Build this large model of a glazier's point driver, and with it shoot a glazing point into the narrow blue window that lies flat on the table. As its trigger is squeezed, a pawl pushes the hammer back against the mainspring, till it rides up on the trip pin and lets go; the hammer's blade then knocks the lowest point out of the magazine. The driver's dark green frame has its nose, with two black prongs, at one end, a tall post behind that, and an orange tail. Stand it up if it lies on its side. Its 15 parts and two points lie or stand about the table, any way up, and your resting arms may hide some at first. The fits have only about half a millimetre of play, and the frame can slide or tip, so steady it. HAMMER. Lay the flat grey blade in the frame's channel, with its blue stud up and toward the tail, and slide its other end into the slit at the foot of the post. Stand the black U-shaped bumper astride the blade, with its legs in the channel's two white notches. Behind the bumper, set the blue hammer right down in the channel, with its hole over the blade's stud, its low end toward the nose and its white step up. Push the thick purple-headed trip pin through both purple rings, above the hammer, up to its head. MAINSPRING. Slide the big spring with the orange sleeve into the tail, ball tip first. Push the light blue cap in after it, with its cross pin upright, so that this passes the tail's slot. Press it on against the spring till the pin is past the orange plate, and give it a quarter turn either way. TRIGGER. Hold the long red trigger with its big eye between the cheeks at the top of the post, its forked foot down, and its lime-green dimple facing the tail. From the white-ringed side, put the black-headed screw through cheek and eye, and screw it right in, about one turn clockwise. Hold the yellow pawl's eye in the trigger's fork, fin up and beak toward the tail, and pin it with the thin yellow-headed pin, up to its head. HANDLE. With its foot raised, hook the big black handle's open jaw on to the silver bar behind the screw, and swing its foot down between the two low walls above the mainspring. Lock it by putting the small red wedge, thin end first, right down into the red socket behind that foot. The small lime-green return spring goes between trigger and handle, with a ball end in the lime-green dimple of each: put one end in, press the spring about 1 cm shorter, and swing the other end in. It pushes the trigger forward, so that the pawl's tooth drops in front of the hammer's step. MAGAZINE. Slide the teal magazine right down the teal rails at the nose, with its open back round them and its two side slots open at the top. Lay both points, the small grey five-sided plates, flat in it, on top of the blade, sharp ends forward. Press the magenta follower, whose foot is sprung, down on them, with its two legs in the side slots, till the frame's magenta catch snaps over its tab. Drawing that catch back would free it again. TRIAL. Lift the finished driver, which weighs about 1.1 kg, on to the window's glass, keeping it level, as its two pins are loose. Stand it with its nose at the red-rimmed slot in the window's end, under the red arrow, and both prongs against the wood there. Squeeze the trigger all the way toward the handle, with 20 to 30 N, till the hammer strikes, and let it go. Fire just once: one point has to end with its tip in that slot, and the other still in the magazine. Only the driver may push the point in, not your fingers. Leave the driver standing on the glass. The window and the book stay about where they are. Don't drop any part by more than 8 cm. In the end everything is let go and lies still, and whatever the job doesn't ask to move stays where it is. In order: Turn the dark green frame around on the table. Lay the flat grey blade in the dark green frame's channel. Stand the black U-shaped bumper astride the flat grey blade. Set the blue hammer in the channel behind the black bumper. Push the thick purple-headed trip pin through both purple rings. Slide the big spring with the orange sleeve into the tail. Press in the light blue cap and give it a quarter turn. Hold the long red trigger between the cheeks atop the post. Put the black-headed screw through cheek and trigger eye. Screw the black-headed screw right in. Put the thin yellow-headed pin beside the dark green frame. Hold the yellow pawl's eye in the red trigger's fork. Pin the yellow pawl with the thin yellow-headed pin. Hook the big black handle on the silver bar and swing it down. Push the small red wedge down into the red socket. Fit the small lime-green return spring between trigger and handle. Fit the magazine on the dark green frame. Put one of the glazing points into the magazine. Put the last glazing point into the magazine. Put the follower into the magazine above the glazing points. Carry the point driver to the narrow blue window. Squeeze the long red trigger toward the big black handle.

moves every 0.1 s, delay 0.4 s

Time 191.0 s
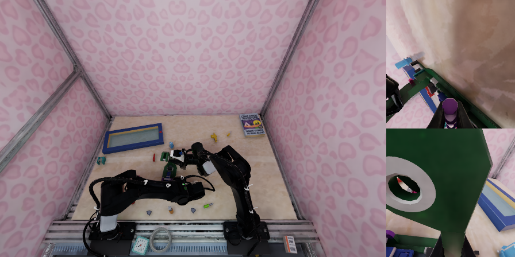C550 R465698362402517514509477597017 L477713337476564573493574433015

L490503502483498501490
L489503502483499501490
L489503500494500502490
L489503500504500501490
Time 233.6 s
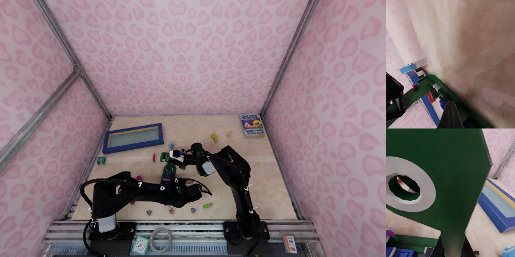C550 R464698361402517513509477597020 L478713336485566573492573432000

R500496501 L513498502503501494500
R500496500 L512498502503501494500
R500496500 L512498501502501495500
R500496500 L510499501502501496500
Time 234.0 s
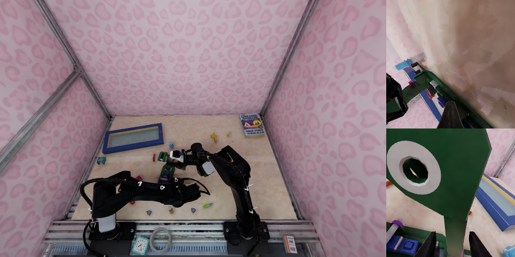C550 R464699361402518513508477597041 L474714336480567572489571431000

R500496500 L507499501501500497500
R500497500 L505499500
R500498500 L504499500
L503499500
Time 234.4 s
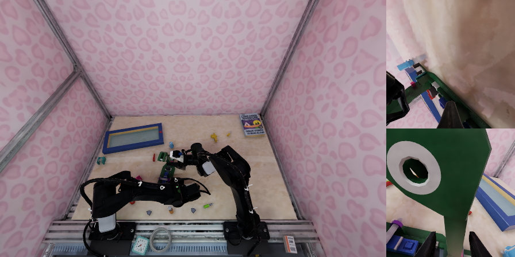C550 R464699361402518513508477597041 L476714337482566573491573432000

L503499499
L503499499
L503499500
L502499500
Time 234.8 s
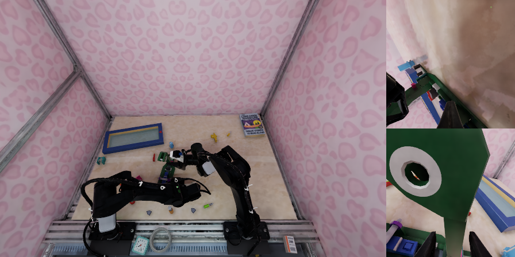C550 R464698361402517513509476597041 L476714337483566573492573432000

L501499500
hold
hold
R505499501 L503499499
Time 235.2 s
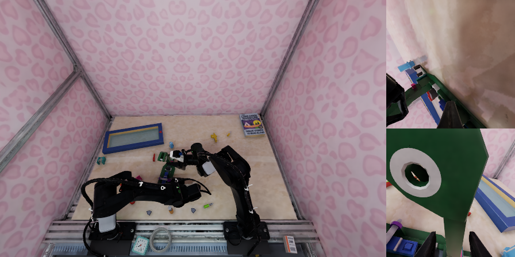C550 R464698361402517513509477597041 L477714337483566573492573433000

R511498502501501500500 L506499497500501500500
R519496500 L509496493
R523492498 L508494489
R523487498501502500500 L506490486
R521486499499505498500 L502487483499499501500
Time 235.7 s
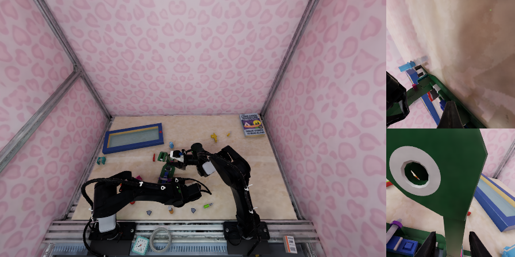C550 R466699361403518514510478597041 L478713337484566574493574433000

R517488499496510495500 L496489488498498501500
R515493501492514492500 L491492493497497500500
R515499506489519489500 L490493499497496498514
R517504509486522488500 L492492500496496495507
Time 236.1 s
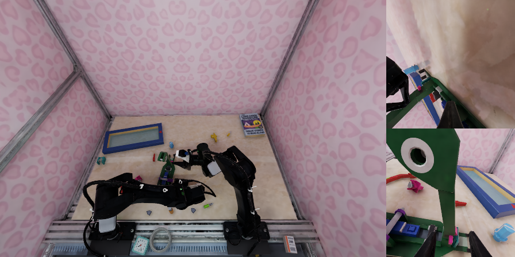C550 R473698362403518517513479597041 L482711334486566574493574433000

R517509511484523487500 L495492500495496493511
R515512509483524487500 L494492500495496493505
R513514509483524486500 L493493501494496493516
R511514510483524486500 L493495501494496493511
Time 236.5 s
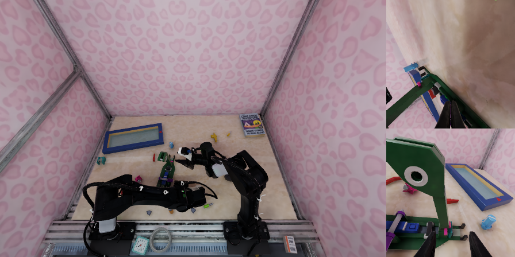C550 R479691363408525531527482595041 L482710331485566573493573432010

R510511511487521488500 L492495500494496493514
R508506512490518491500 L492496500494496492509
R506502510494512494500 L492497499493497492512
R503498507497508496500 L492498499493497492508
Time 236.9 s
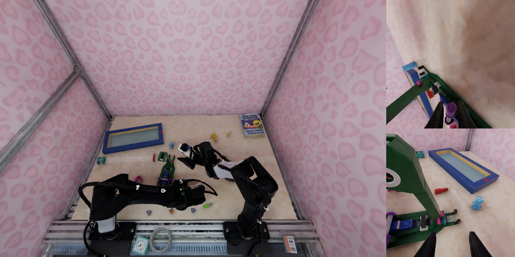C550 R482693364418538543543490590041 L482708332486569571499572430021

R500494506500504498500 L493498500493497492500
R497491505 L494498500494497492500
R496489504 L494498500494496492500
R495489504 L494498499494496491500
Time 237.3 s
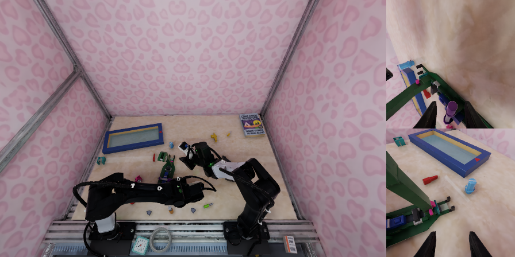C550 R485697366430550550556495583041 L481707332488572568506569428038

R496490503 L493497498493496490500
R498493502 L492495497493496489500
R499498501 L486489486491497489500
L481484475489498489500
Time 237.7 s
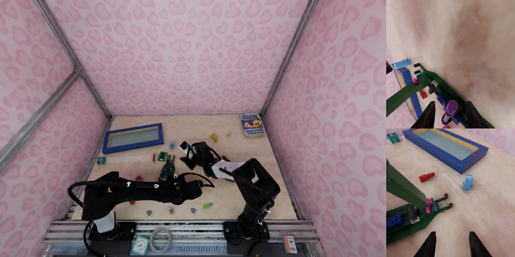C550 R485697367432552552558495581041 L480707333490576565513565425040

L480486474489499491500
L477486469489499493500
L473489465488499496500
L469489459487500498500
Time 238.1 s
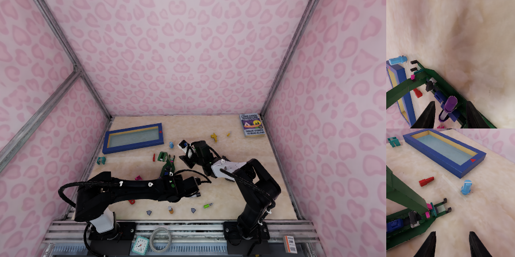C550 R485695367432551553558494581041 L478704331495580560521560423040

L473492466489501499500
L472494465488500499500
L469496463487500499500
L467495458486500499500
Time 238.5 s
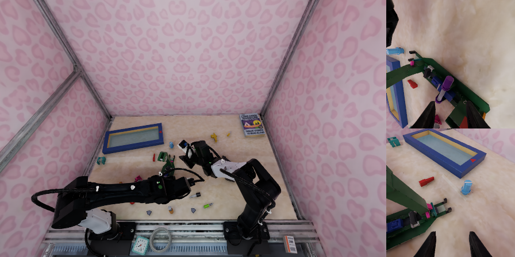C550 R485695367432551552558494581041 L472697323501584555527552419040

L471508457484501497500
L477525459481500496500
L481532466482500498500
L490534472482500497500
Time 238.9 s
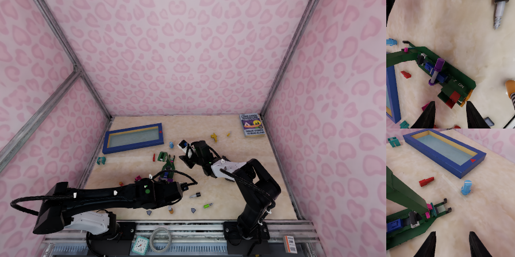C550 R485695367432551553558494581041 L466692314505587548528545415040

L500532476484500493500
L503523482488500492500
L507514485492500492500
L512506488495500491500
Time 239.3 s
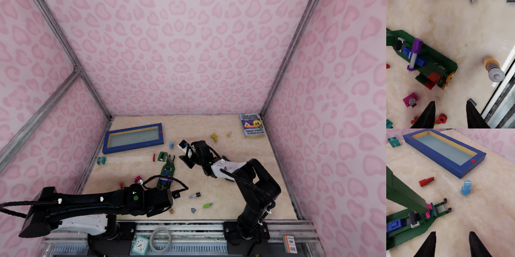C550 R485695367432551553558494581041 L459698304505593536529533410040

L513503490496499490500
L511503490497498491500
L511502491498498491500
L511501492498498491500
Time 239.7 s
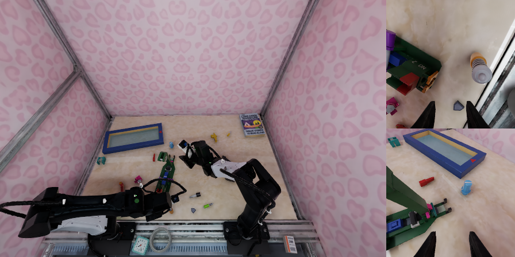C550 R485695367432551552558494581041 L461704301510595529532525408040

L509501493498497492500
L508501494498496493500
L506502495497495493500
L504502497496495494500
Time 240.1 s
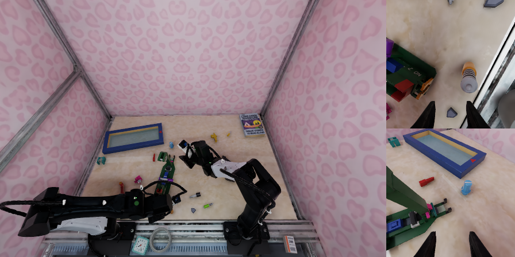C550 R485695367432551552558494581041 L464704299515594529535522409040

L503503497495495494500
L503503496495495495500
L504504495494495495500
L504504495494495495500
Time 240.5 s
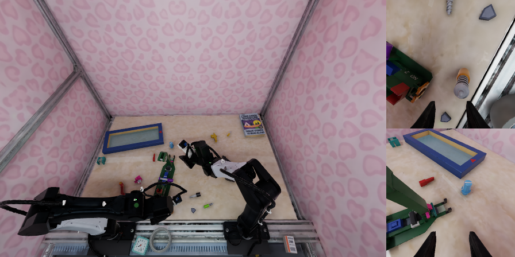C550 R485695367432551552558494581041 L467703298519594529541520411040

L504504494493496495500
L504504494493496495500
L504505495493495495500
L505505495493495495500
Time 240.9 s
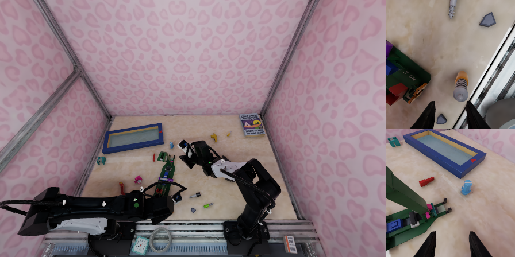C550 R485695367432551552558494581041 L468703298521594529546516413040

L505505496493495495500
L505505495493495495500
L505504496493495495500
L505504495493495495500
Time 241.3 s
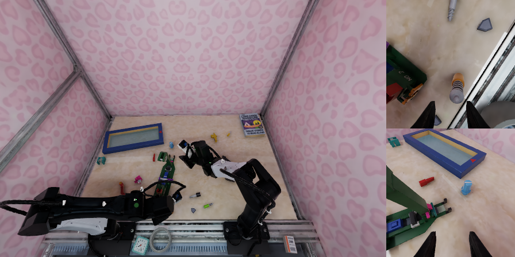C550 R485695367432551552558494581041 L469703297523594526550512414040

L504504496494496495500
L503504496494497496500
L502504496495498497500
L501504497496499498500
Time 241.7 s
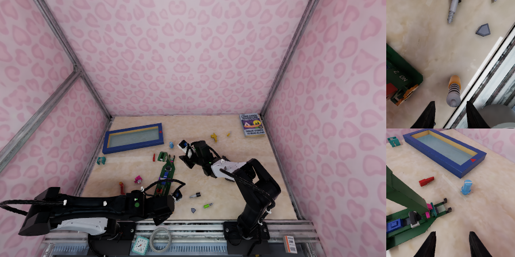C550 R485695367432551552558494581041 L471704297525594524555507417040

L501504497496500498500
L501504497497501498500
L500504497497501498500
L499503498
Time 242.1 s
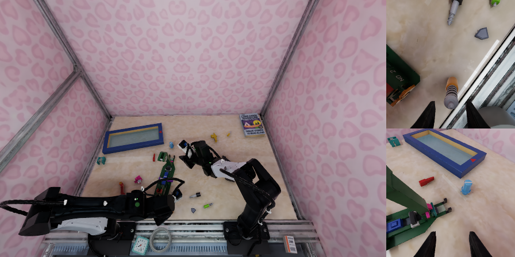C550 R485695367432551552558494581041 L471703296526594523558504419040

hold
L501498500
L501498500
hold
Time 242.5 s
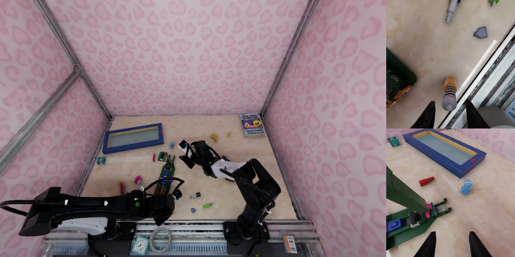C550 R485695367432551552558494581041 L471705296527594520558501419040

hold
hold
hold
hold
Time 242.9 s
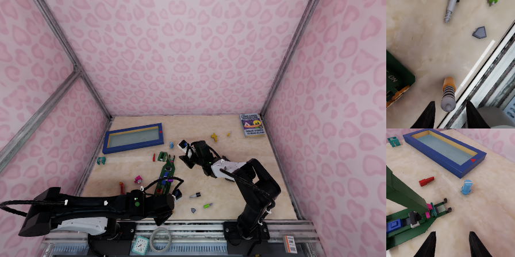C550 R485695367432551552558494581041 L472705296528594520558500419040

L501506502
L503511504
L503510503
L504512503
